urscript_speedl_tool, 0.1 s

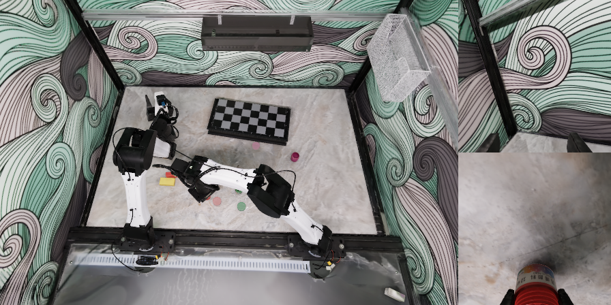R -107 967 322, 2 100 -1, 72 -1 69, 32. L -320 815 687, -37 -24 90, 87 25 42, 53. Camera 995, -2 89 46, 100 2 0

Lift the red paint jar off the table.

speedl(in_tool([-0.001, 0.002, -0.094, 0.00, 0.00, 0.00]), a=5) # right
rq_move(255) # right
speedl(in_tool([0.000, 0.000, 0.000, 0.00, 0.00, 0.00]), a=5) # left
rq_move(112) # left
